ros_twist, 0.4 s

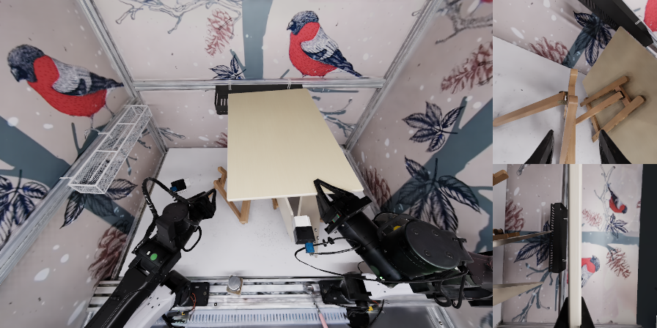R 164 -102 460, 91 42 -1, -1 3 100, 8. L 263 194 264, 91 -30 -28, -11 -83 54, 44. Camera -50 62 797, 64 0 -77, -1 -100 -1

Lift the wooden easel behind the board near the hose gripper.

right_twist: {linear: {x: 0.000, y: 0.000, z: 0.000}, angular: {x: 0.00, y: 0.00, z: 0.00}}
right_gripper: {position: 0.000}
left_twist: {linear: {x: -0.004, y: -0.049, z: -0.086}, angular: {x: 0.16, y: 0.14, z: -0.15}}
left_gripper: {position: 0.044}
